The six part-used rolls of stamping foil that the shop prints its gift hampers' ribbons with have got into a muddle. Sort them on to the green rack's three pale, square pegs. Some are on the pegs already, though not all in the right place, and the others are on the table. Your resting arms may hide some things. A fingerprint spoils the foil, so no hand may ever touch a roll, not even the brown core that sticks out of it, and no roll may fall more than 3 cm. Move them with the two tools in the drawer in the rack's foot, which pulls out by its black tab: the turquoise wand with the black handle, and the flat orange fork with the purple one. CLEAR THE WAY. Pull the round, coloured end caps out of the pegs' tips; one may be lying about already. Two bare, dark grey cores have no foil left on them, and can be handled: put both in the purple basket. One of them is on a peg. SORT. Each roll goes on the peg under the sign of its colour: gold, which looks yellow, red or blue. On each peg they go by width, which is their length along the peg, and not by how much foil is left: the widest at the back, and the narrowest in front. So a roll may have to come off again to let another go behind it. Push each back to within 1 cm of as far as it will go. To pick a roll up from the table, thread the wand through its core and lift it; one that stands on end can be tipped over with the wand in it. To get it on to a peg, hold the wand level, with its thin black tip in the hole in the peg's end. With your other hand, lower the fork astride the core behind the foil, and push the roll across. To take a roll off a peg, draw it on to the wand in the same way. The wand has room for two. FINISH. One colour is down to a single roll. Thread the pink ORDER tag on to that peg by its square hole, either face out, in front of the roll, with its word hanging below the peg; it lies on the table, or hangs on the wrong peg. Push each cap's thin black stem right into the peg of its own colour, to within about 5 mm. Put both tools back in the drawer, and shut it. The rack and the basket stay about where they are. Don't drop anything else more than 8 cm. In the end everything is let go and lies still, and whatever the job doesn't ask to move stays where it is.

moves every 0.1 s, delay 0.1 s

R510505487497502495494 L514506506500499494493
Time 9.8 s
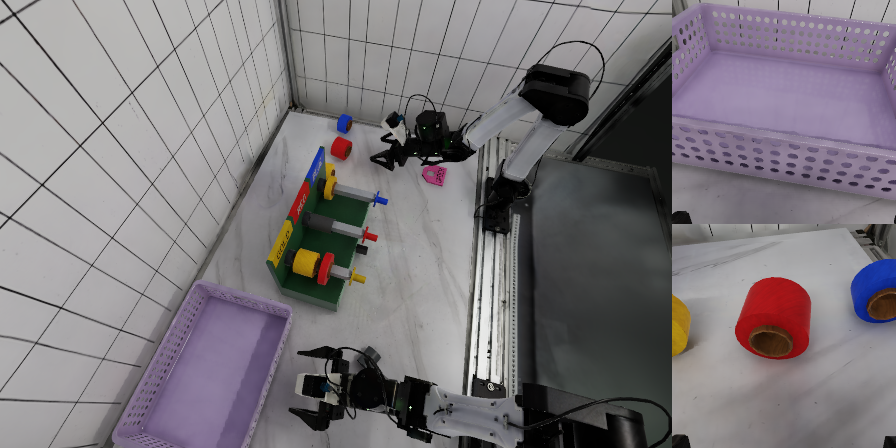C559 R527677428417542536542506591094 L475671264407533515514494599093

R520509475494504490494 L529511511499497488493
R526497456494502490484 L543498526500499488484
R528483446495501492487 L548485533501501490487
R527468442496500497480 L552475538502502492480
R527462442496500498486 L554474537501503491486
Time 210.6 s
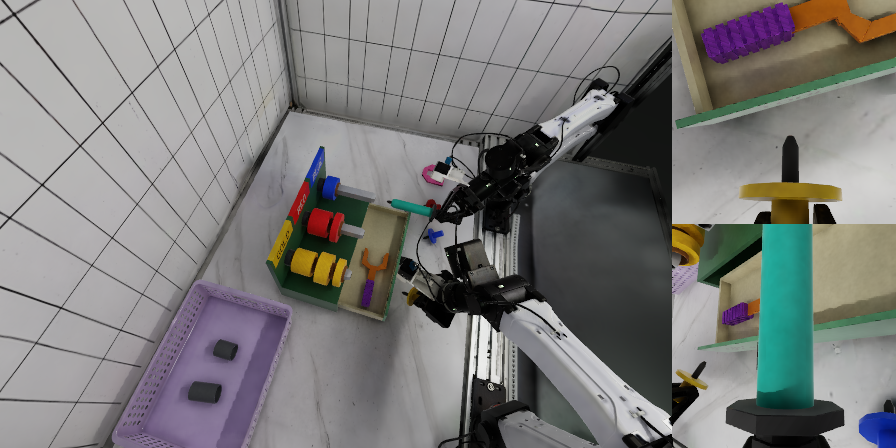C559 R561664356426555462520573565025 L540671307456586526552502585015

L443469511521477532490
L444480509517477529490
L451484511513483522490
L460484514510489517490
L469484514509495511490
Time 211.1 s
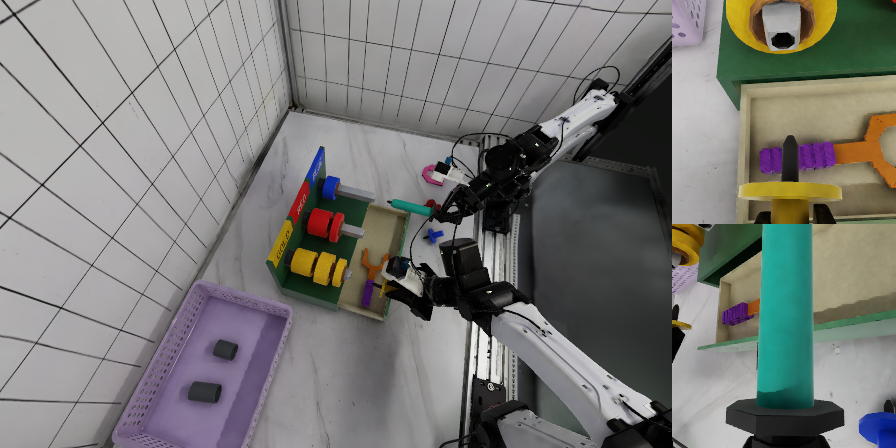C559 R561664356426555462520573565025 L522667311428565523533503594015

L475487513507499507490
L479489511506499504490
L482488510506500503490
L487486510506500503490
L490484509507500503490
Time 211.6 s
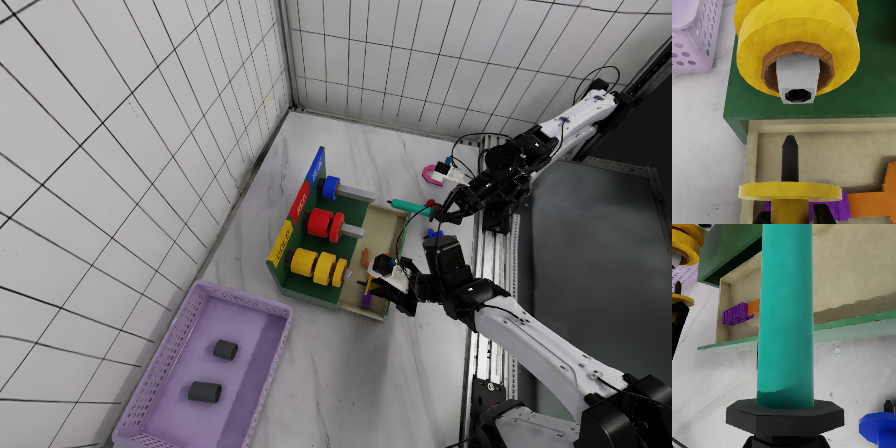C559 R561664356426555462520573565025 L516668312424562521530505595015

L494485509507500503490
L495486508506500502490
L495487507506500502490
L495487507506500502490
L496489506505500502490
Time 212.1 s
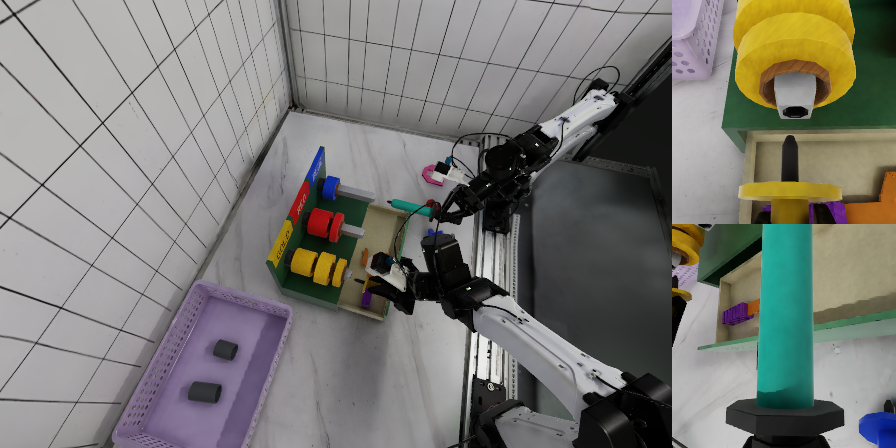C559 R561664356426555462520573565025 L515666313424560522530503595015

L498491504504500501490
L499494503503500501490
L500496501
L500497500
L501498499
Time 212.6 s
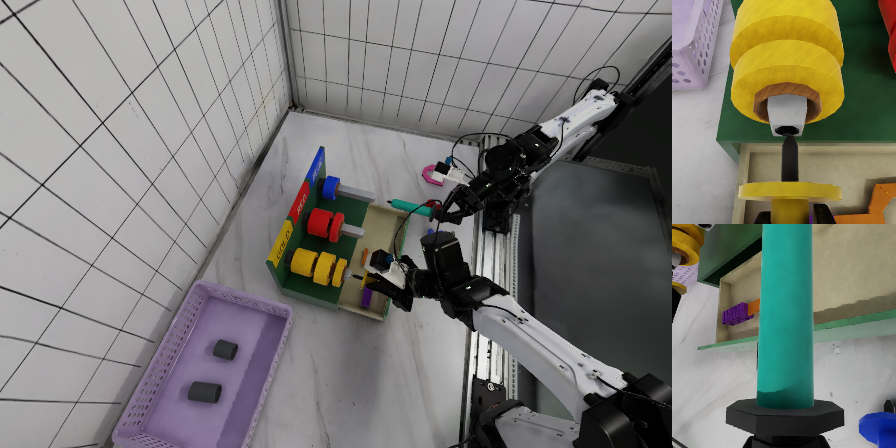C559 R561664356426555462520573565025 L514665314423559524530501595015

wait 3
L500502499
L500502499
L500502499
L500502499
hold
hold
L497501500501500500490
L494501502502499500490
L495501502
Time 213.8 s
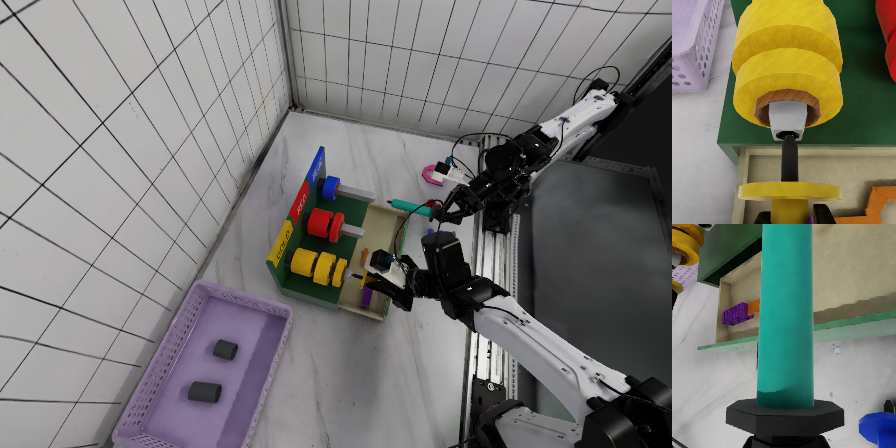C559 R561664356426555462520573565025 L513664314422558525530499595015

L498502502
L498502502
L498502502
L498502502
L498502502
L498502502
L498501502
L498501502
L498500502
hold
L501498500
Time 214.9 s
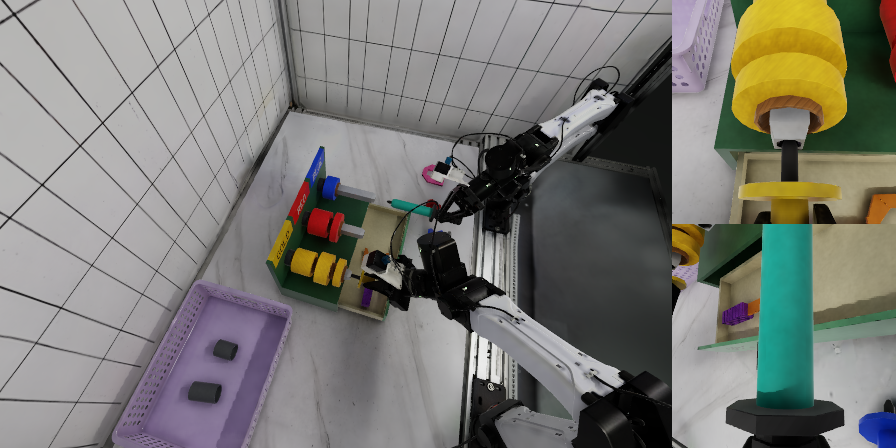C559 R561664356426555462520573565025 L512665315423558525529498596015

L502498500
L502498500
L502498500
L499498501
L496499503
L491499504499501500490
L486499505
L484498505498501499490
L484497505
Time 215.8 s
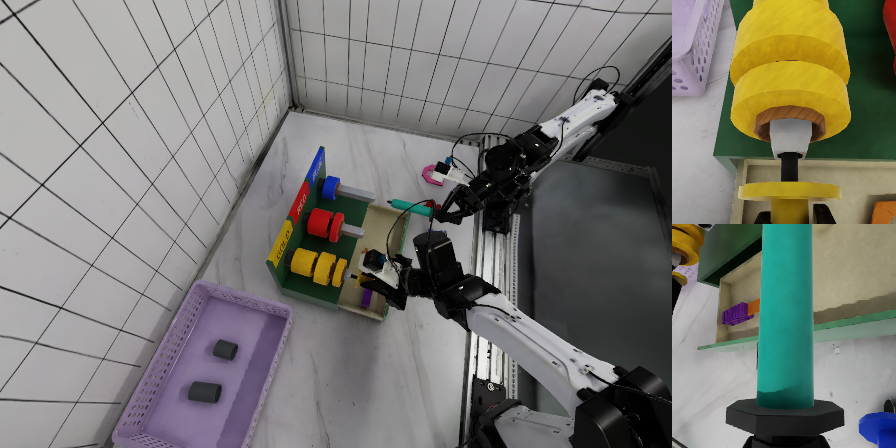C559 R561664356426555461520573565025 L510665315423559525529498596015

L489497504
L494498503
L501497501
L506497500
L502497500
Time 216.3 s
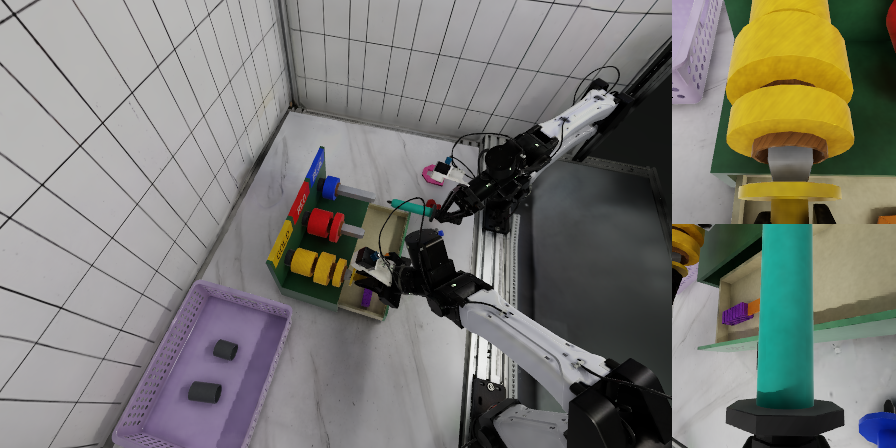C559 R561664356426555461520573565025 L508665316423559525530499595015

L497498500
L496498499
L498498501
L498498501
L498498501
L498498501
L498498501
L498498501
L498498501
L499498501
L499498501
L499498501
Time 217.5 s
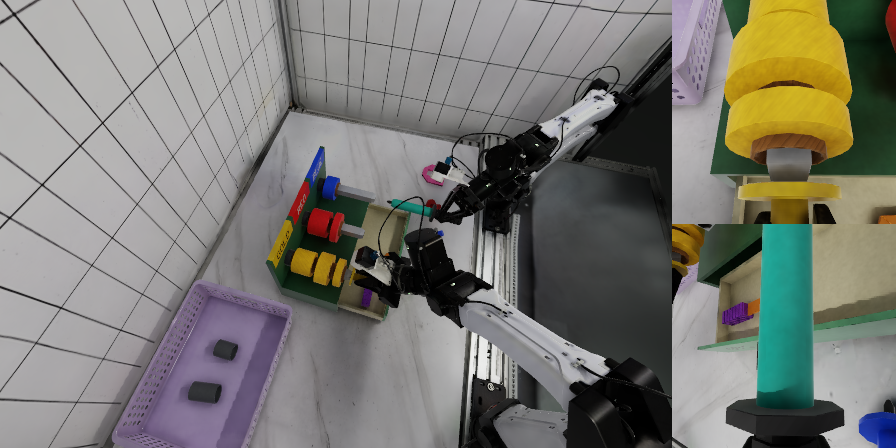C559 R561664356426555461520573565025 L508665316424560524530500595015

hold
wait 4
L499498501501500501535
L500498501501500501535
L500499500500500500527
L502505496
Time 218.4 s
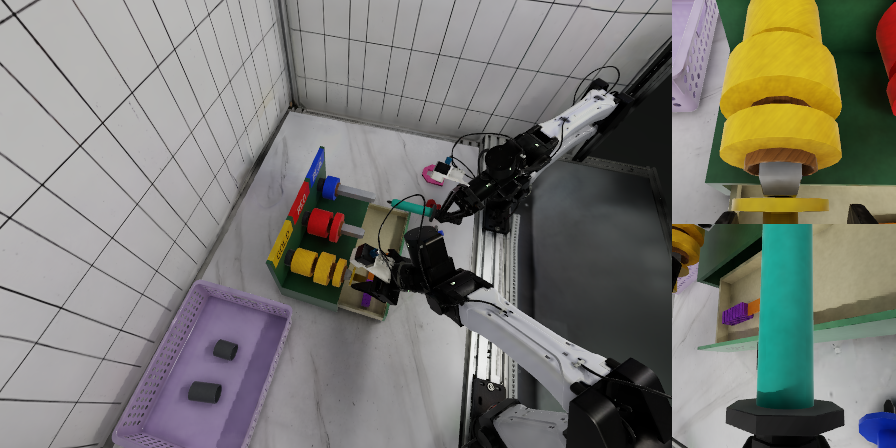C559 R561664356426555461520573565025 L507663318423558526530498595048

L503507494497500499500
L503507494497500499500
R493496497509488504490 L516504487495499498500
R486492494518476509490 L529501480494498498500
R480491494525468513490 L536495479495499498500
R479485491527463516490 L536491482498500498500
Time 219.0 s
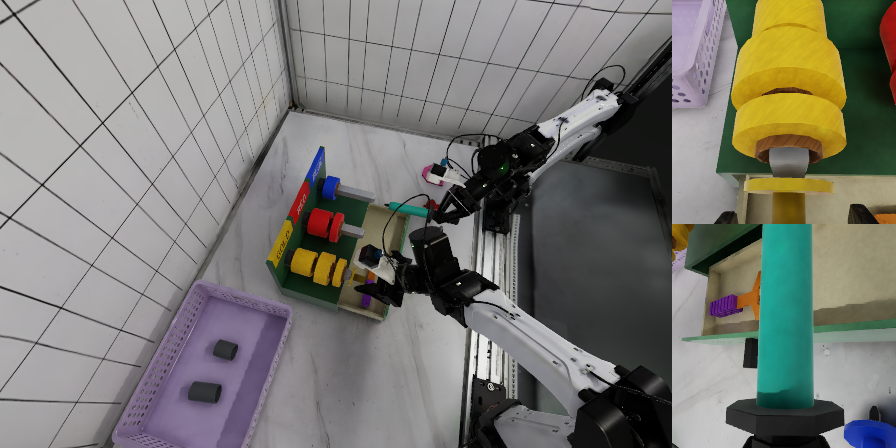C559 R559667356430560461514566574025 L510661315423558525530500595049

R481487491526459517490 L527497475498499498500
R483492493526458516490 L521506467496499498500
R483494495524458517490 L518511461496499498500
R484495494523456517490 L517511461497499498500
R483495495521455517490 L514508468
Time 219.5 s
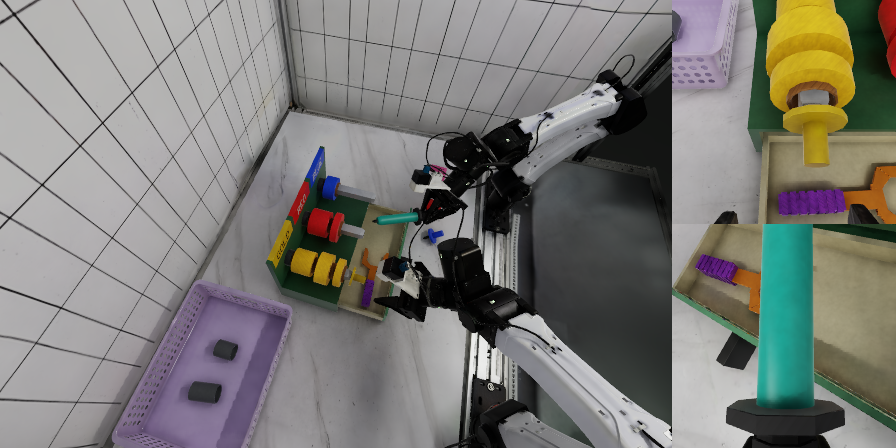C559 R551668357442567454473538589025 L519658306423558525531500595049

R483496496520455518490 L512508476
R484498496518454518490 L506508487
R486500496517454518490 L502510494498500498500
R484500497515454518490 L501509496
R483501498513456518490 L502509497
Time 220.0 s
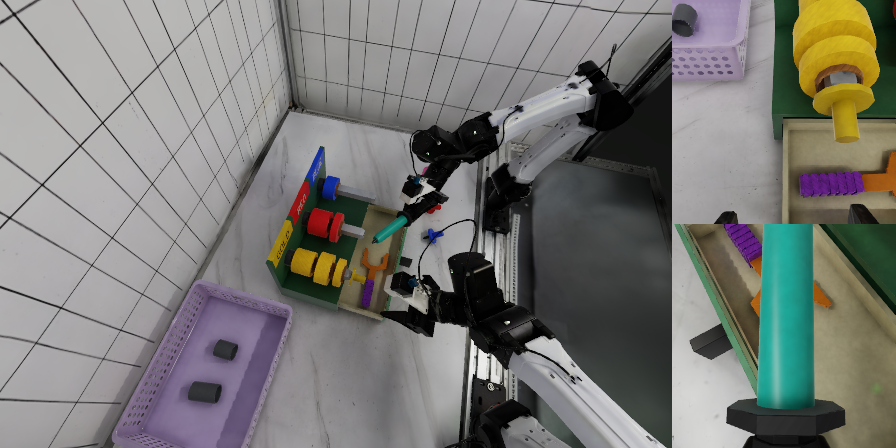C559 R541669359456571445425504566025 L521657301422558526531499595049

R482502499509461517490 L502509497
R483502499507466515490 L502509498
R485508498503475512490 L502509498
R486512497501482509490 L503509498
R494521496499489503490 L502508498
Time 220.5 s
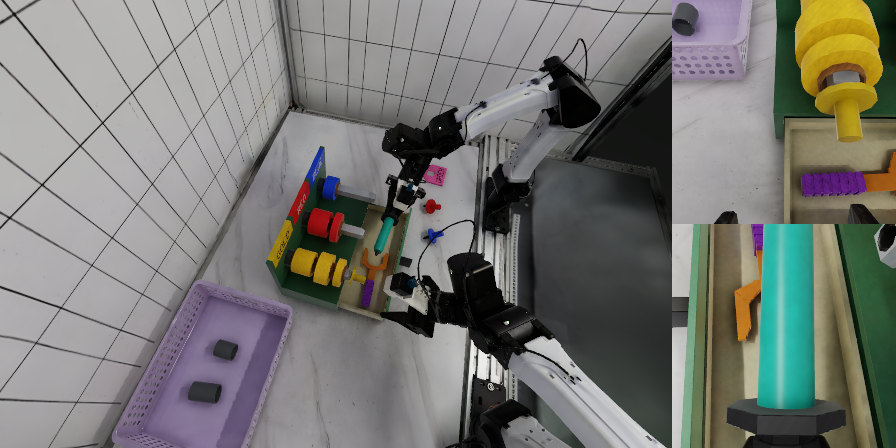C559 R532672361463571440409484537025 L521657300422558525530499595049

R498525496497493499490 L502505500
R500522496496495498490 L501503501
R503521497496497496490
R508513494496497495490
R511505491496497495490
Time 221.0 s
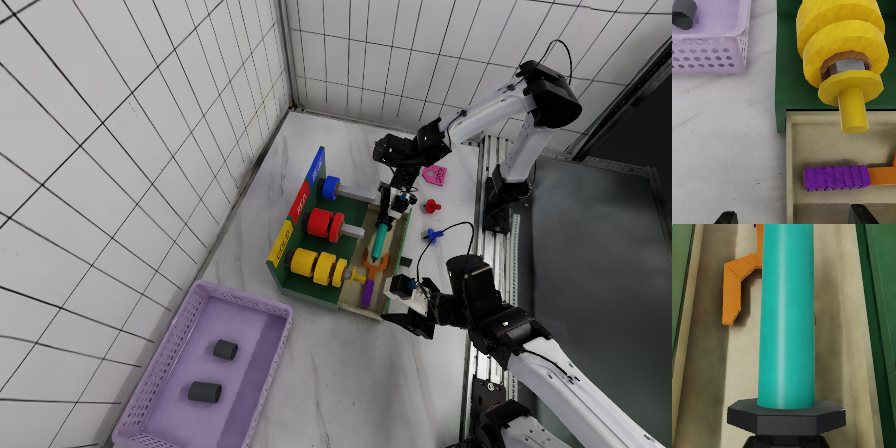C559 R529680361465572440407481531025 L522659300423559525531500595049

R511502491496498496490
R511502493496498496490
R511502493496498496490
R510501493496498496490
R510500493496498496490
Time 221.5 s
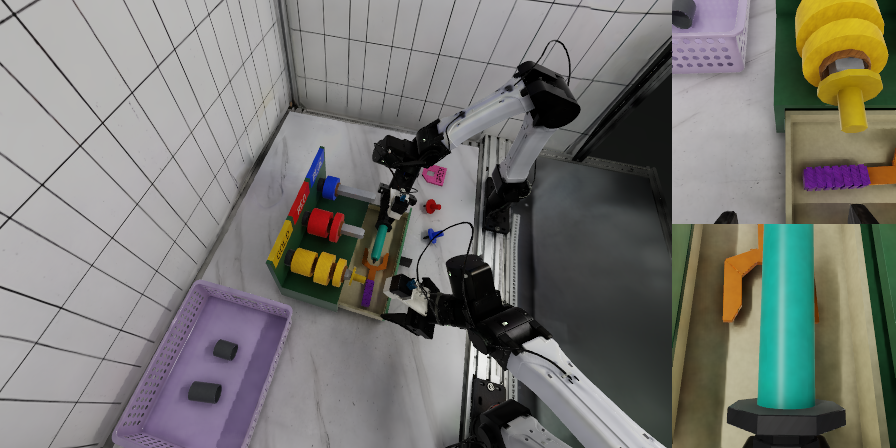C559 R529681361465572440407481531025 L522659300423559525531500595049

R510500493496498496490
R509500493497498496490
R508500494497498496490
R506500496498499497490
R504500499
hold
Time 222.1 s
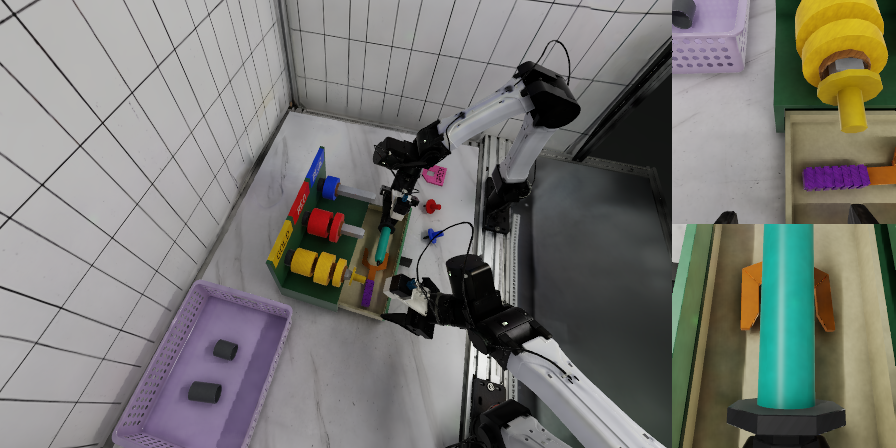C559 R531681359469571437406485530025 L522659300423559525531500595049

hold
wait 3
R497504501
R495508501500500502490
R494513501
R494517502
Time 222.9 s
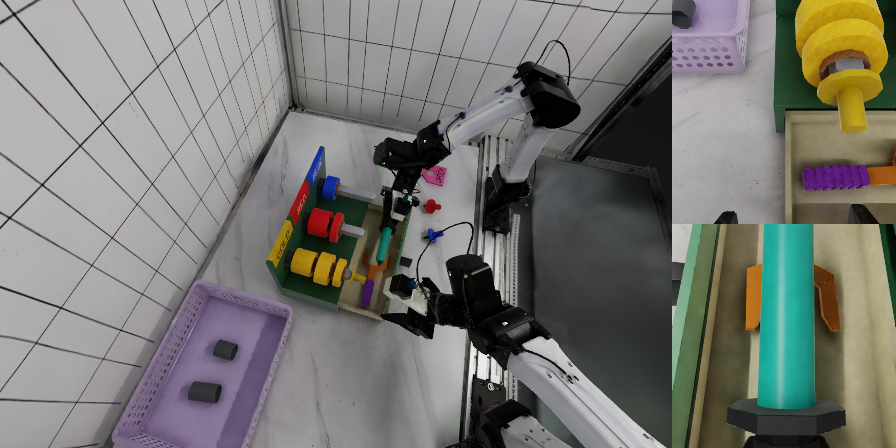C559 R532682359469571437406485530025 L522659300423559525531500595049

R494519502
R495519502500501500490
R495514501
R495509501
R495506501
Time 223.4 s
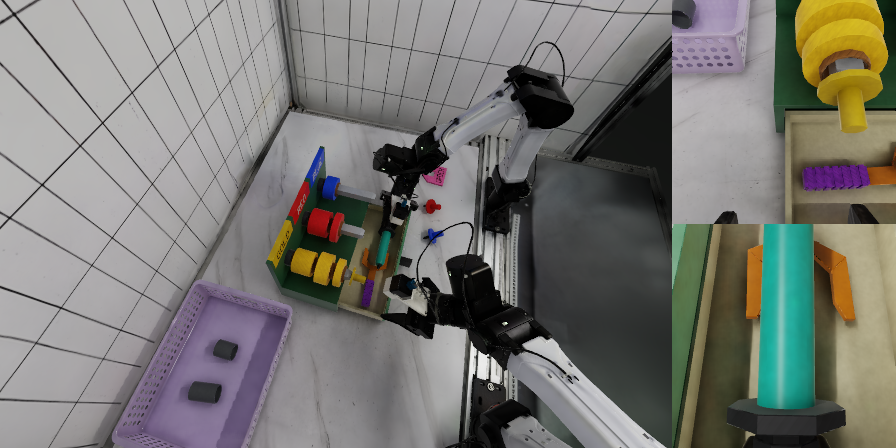C559 R532687359469571437406486530025 L522659300423559525531500595049

R495506502
R496506502
R497506502
R498505501
R498503501
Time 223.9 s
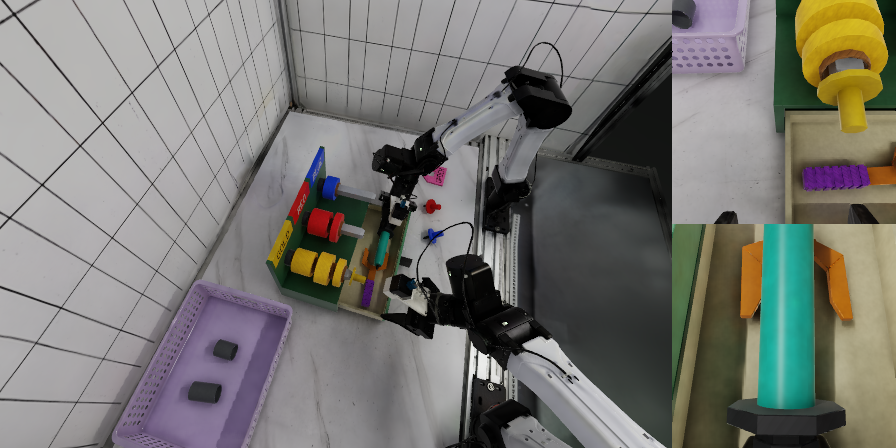C559 R531688359469571437406485530025 L522659300423559525531500595049

R499501500
R499501500
hold
hold
hold
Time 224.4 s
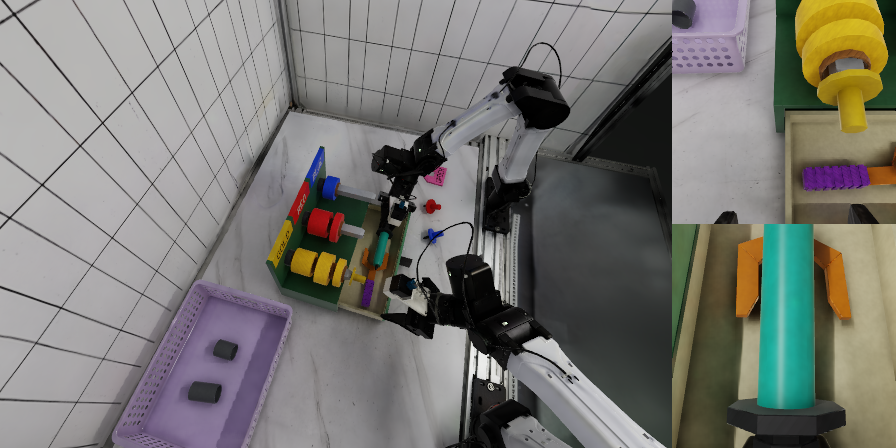C559 R531688359469571437406485530025 L522659300423559525531500595049

R500500501501500500514
R500500501501500500511
R500500501501500500510
hold
hold
hold
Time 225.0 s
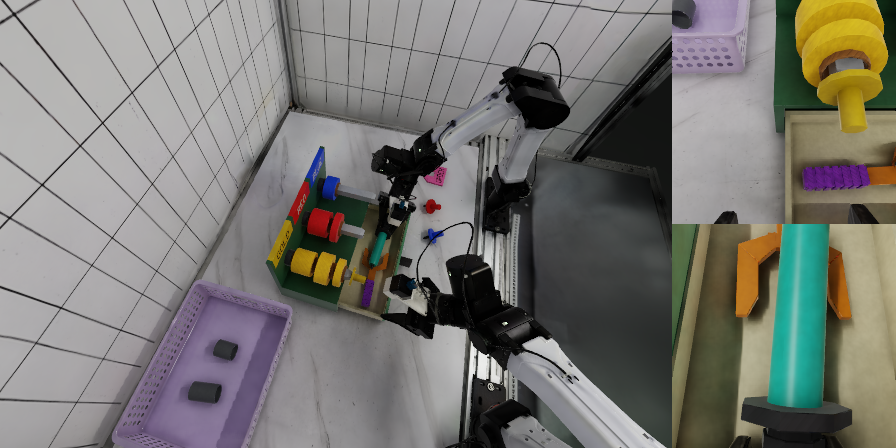C559 R531688359469571437406485530036 L522659300423559525531500595049

R506486507501499500500
R511472513501498500500
R513464519500499500500
R513459521500499500500
R512460514500500500500
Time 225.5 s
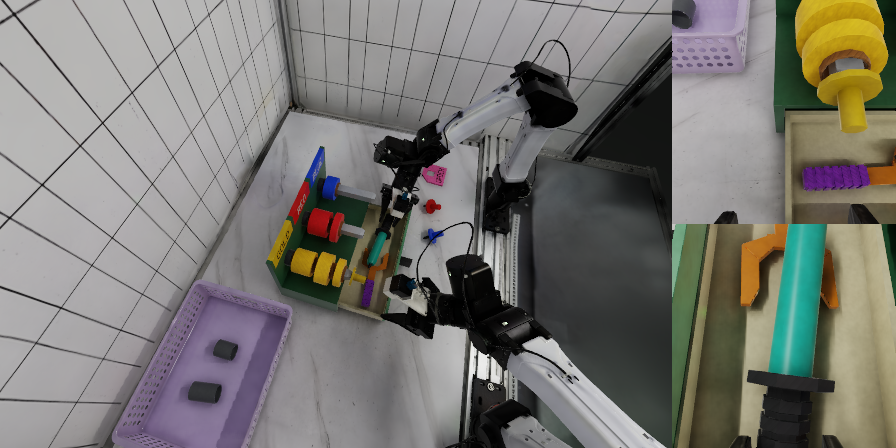C559 R532680365467571438406484531036 L522659300423559525531500595049

R511461507500500499500
R510467498502505499500
R509473494505511499500
R502480490507523503500
R495485487507533507500
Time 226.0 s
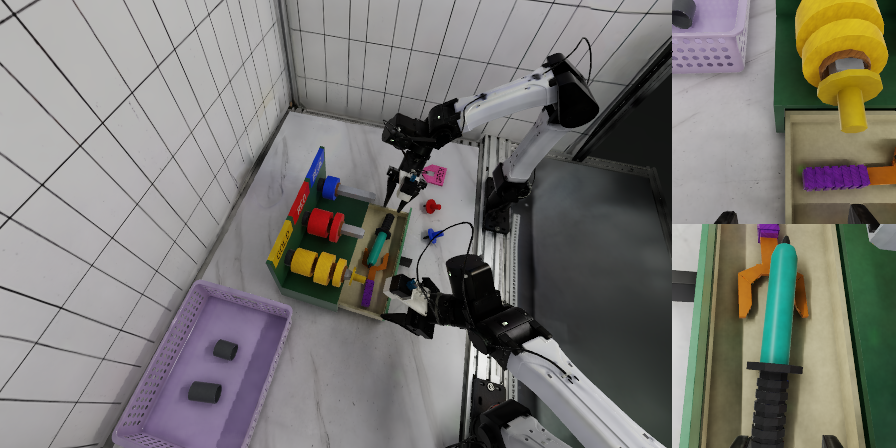C559 R534668365463572441408482536036 L522659300423559525531500595049

R491488484503543513500
R486484483498551520500
R488482480491554524506
R489478478484555528506
R488479485479555530505
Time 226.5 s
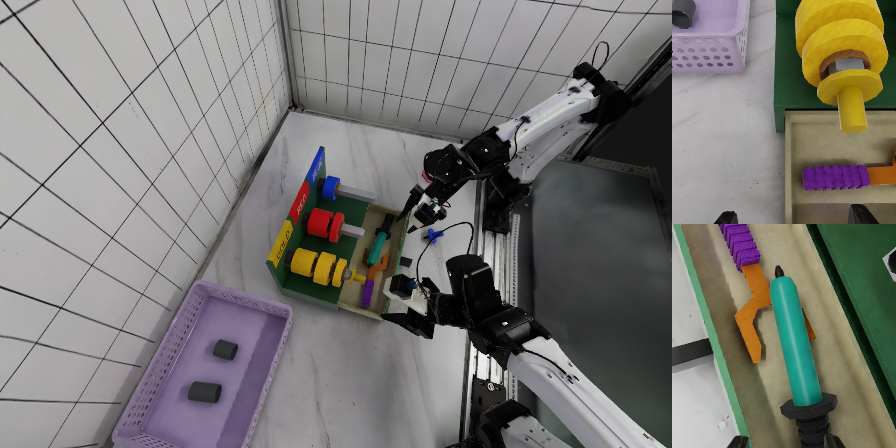C559 R540670348433567467434468569041 L522659300423559525531500595049

R488481492477554531500
R490481497473553532500
R495479497470551534500
R501477492468548537500
R505477489466545538500
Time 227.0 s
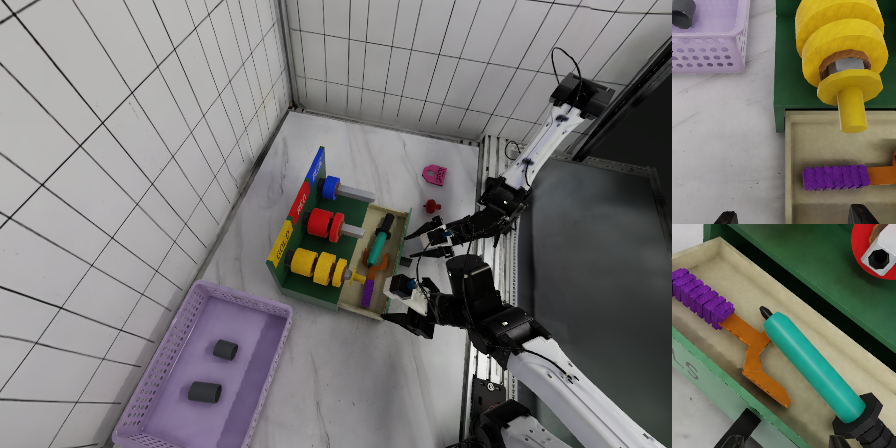C559 R542674338410543492478470593043 L522659300423559525531500595049

R508486491469540534500
R508491492471535531500
R505498498477528522500
R503506502483521513500
R494508509487516505500
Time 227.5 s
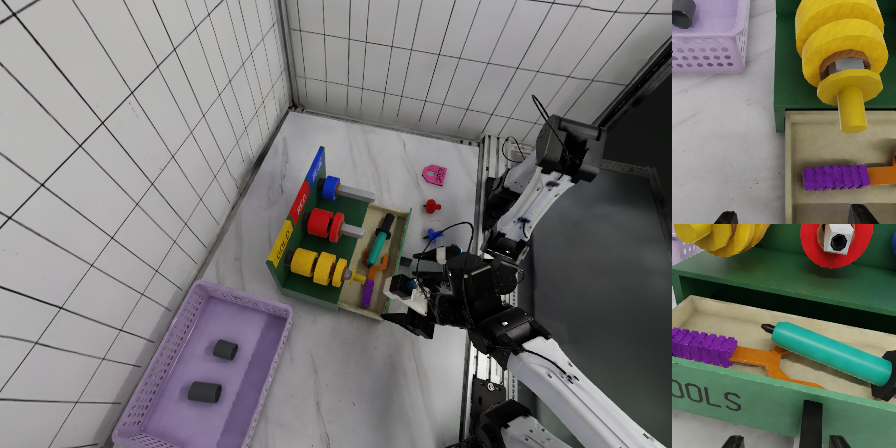C559 R544678330403518517516492598043 L522659300423559525531500595049

R487512513490512500500
R487513518496510499500
R487514522500508498500
R493510516502505499500
R497504509502503501500
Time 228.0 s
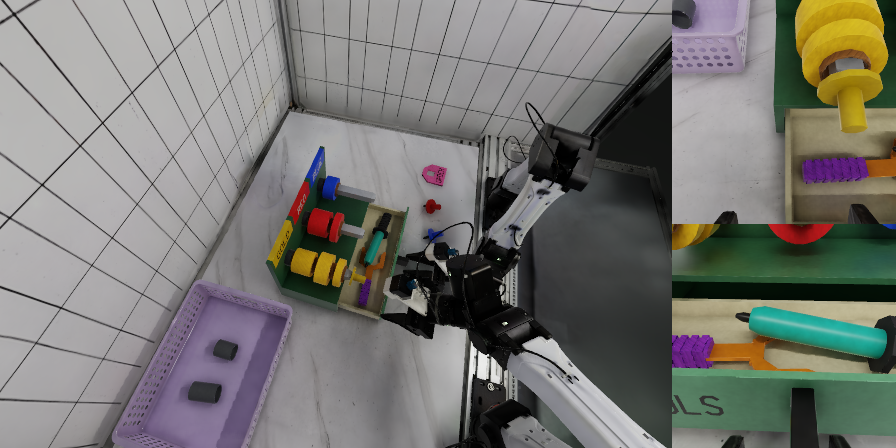C559 R540683334406522527528501596043 L522659300423559525531500595049

R500500505502502502500
R501499505502502502500
R501499506502502502500
R501499506502502502500
R501499506502502502500
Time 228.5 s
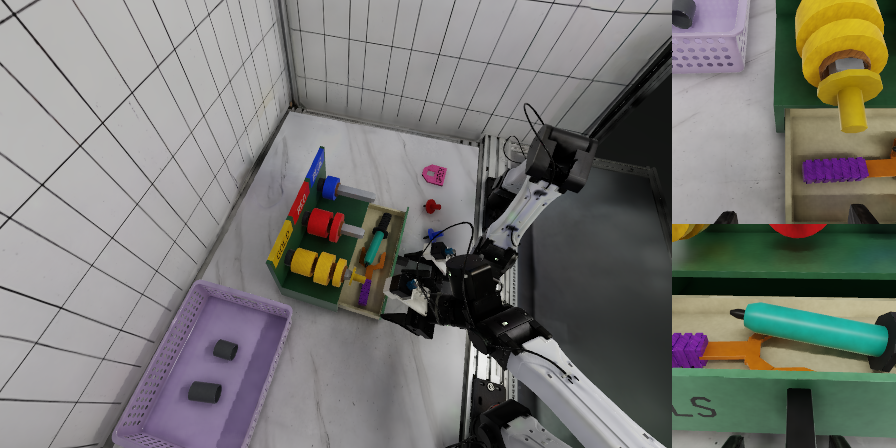C559 R540684334406522526527502596043 L522659300423559525531500595049

R500498505502502502500
R500497504501502502500
R500497503
R500498502
hold
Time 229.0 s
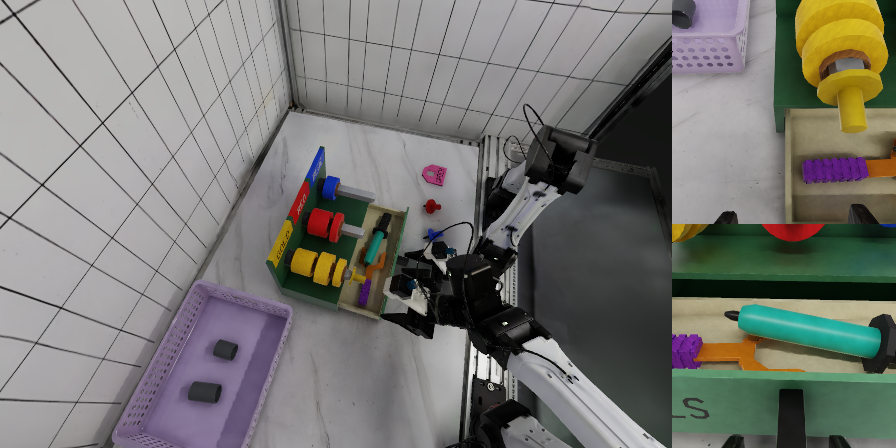C559 R540684334406521528528501596043 L522659300423559525531500595049

hold
hold
hold
R490500502
R481500503500498499500
R470499503499497500500
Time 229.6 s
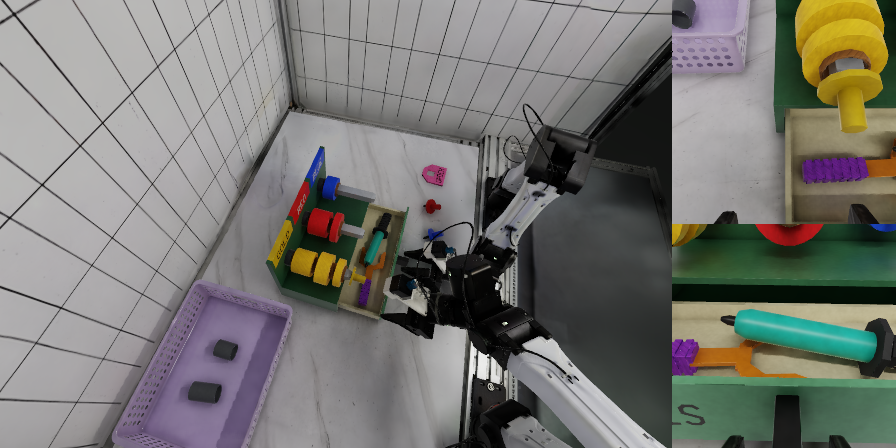C559 R539683336406520529530501595043 L522659300423559525531500595049

R465497498498496500500
R464497495498495500500
R464496496498494500500
R463496496498494501500
R463497496498494501500
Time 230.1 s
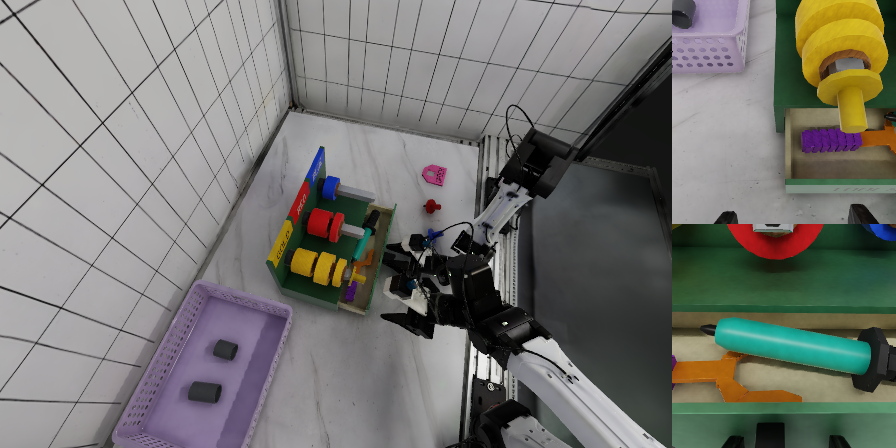C559 R525684341407520532532499595043 L522659300423559525531500595049

R464497497498495501500
R465496498498495501500
R471496496498495501500
R476496495498495501500
R480497494498495501500
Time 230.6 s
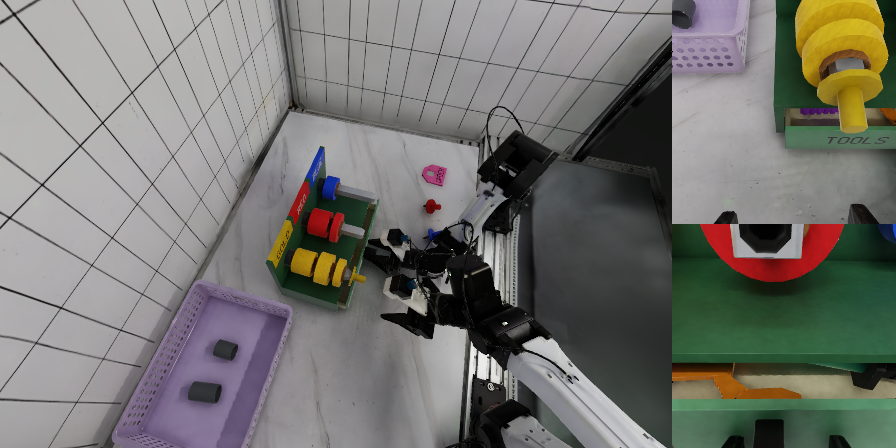C559 R515684345407520532533499594043 L522659300423559525531500595049

R482497494498495500500
R483497494497496501500
R483497494497496501500
R488498494498496501500
R492499494498496500500
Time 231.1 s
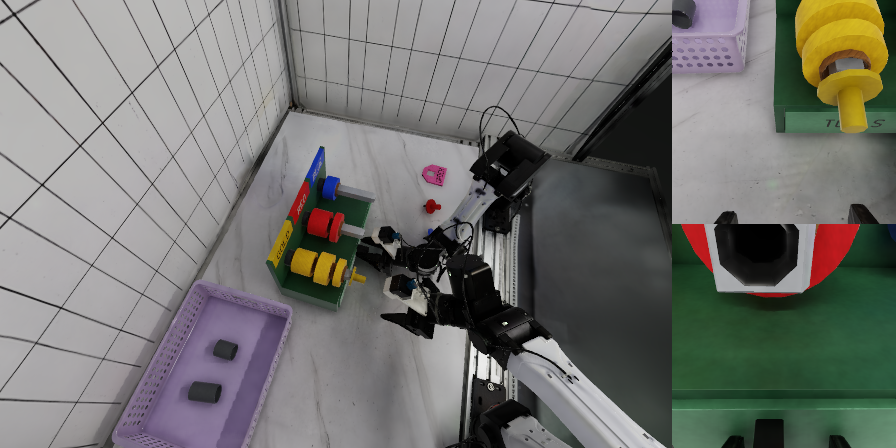C559 R511684346407520532533499594043 L522659300423559525531500595049

R498496490498496501500
R502492486497495502500
R500496489498496501500
R497500494498496500500
R497499494498496500500
R497499493498496500500
R498499492498496500500
R497499492498496500500
R497499492498496500500
R498499492498496500500
R498499493499496500500
R498498494
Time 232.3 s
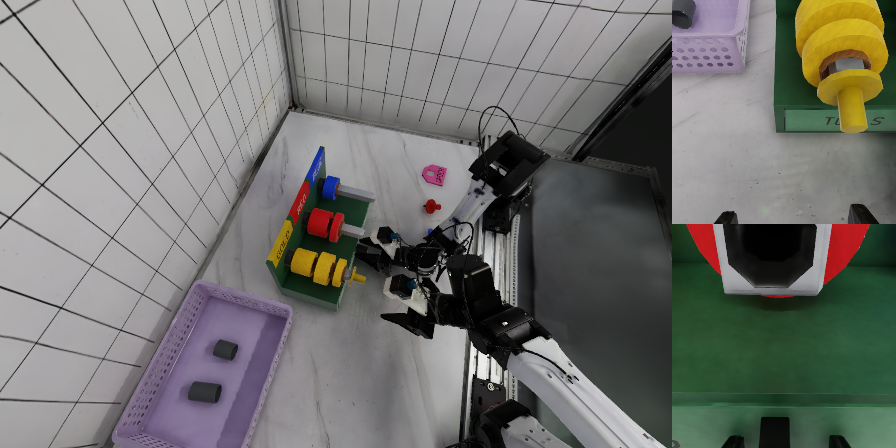C559 R510685345407521530531499595043 L522659300423559525531500595049

R498498496
R499497497
R499497498
R499497499
R499497500
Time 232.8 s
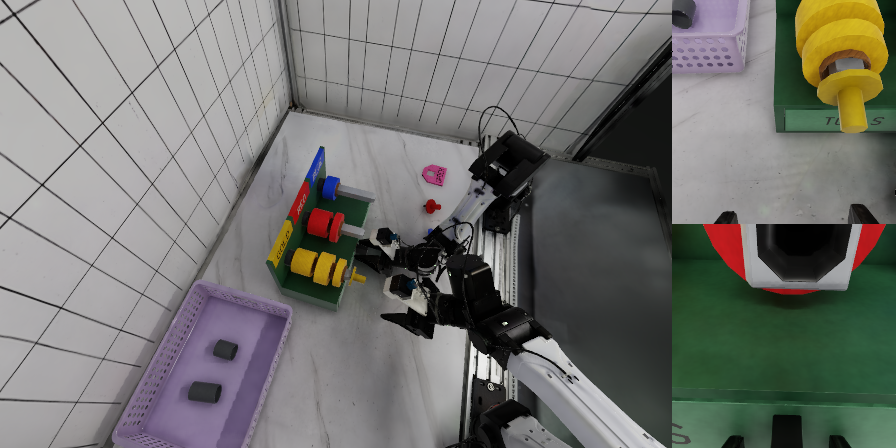C559 R510685344406521528529499596043 L522659300423559525531500595049

R499498500
R499498500
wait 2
R515496497500501500500
R531495494500501498500
R540498496502500494500
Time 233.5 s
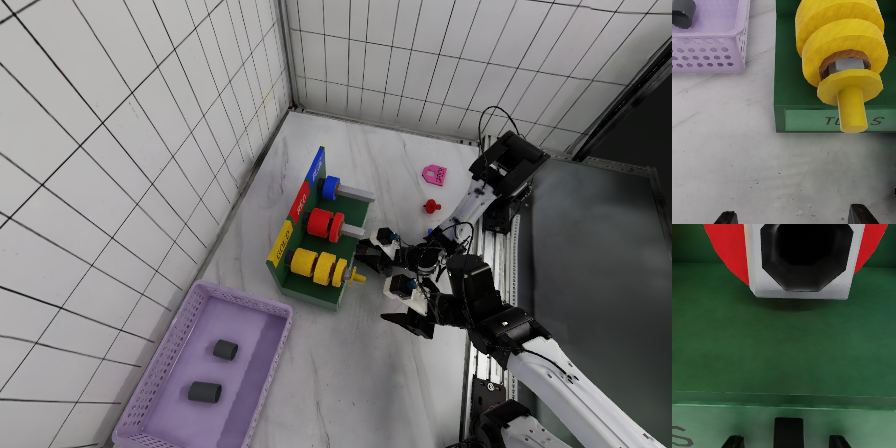C559 R511684344406521528528500596043 L522659300423559525531500595049

R542500499503498490500
R537510523505498481509
R535520545507498471509
R544522562506497462515
R552520572504497456511
